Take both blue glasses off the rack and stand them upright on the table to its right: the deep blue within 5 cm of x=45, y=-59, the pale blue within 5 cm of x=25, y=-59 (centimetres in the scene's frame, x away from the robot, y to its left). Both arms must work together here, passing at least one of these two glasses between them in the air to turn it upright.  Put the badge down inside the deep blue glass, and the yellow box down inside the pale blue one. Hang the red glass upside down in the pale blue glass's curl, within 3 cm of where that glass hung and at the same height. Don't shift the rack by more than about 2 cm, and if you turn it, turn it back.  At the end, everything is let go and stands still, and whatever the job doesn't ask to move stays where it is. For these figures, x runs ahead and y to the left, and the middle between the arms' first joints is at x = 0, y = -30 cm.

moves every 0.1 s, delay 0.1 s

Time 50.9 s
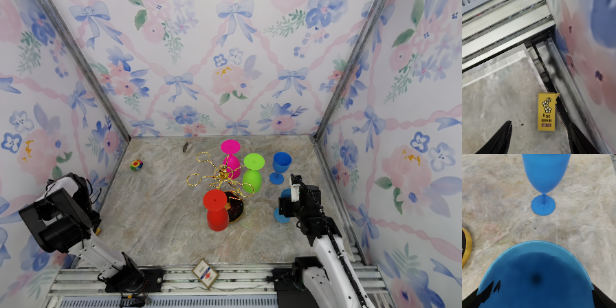C551 R556687340493571570600501508080 L351705315481590460411501545060

R500505499500500500514 L501528520509502496500
R500505499499500500514 L500528515508502498500
R500497493499500500510 L499524513506502499500
R500485489 L498521512506502500500
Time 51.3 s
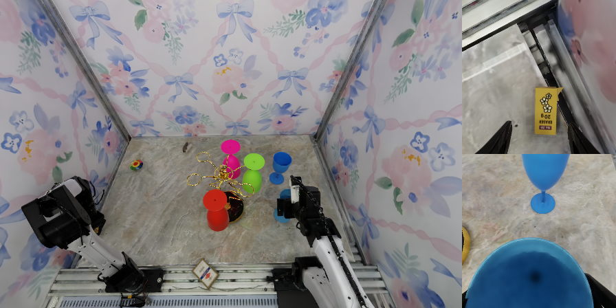C551 R557688339494571570600501508092 L352713317484592463411503545060

R501477483 L497518512506502500500
R501468481 L498517510505502500500
R501461478 L498512510505502500500
R501460473 L498508510505502500500
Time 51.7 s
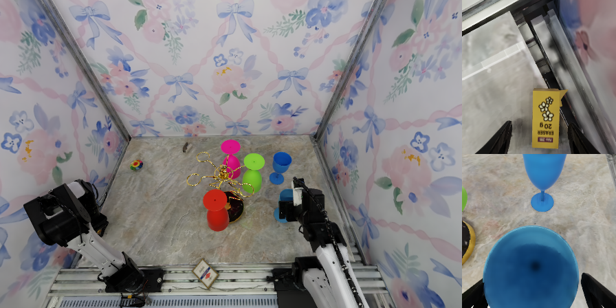C551 R557682334494570571600501508092 L352718317484592464411502546060

R500468473 L498504509505502500500
R501476475 L499503509504501499500
R500488483497499500500 L500502508504501499500
R500494490 L500502508504501499500
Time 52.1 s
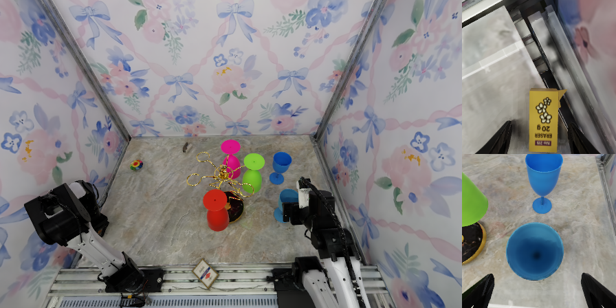C551 R557673328494570572600501508092 L351720318483592465411501546060

R499495495 L499501507503501499500
R499492498 L499501505
R499491499 L499500503
R499490500 L499500503
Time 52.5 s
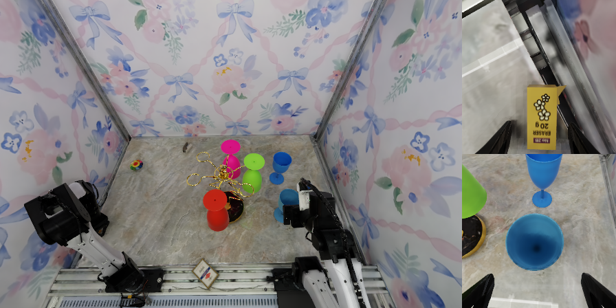C551 R557674326494572569600501508092 L352720319484593467411501546060

R499491501 L499500503
R499494501 L499500503
R500497500 L499500503
L499500502
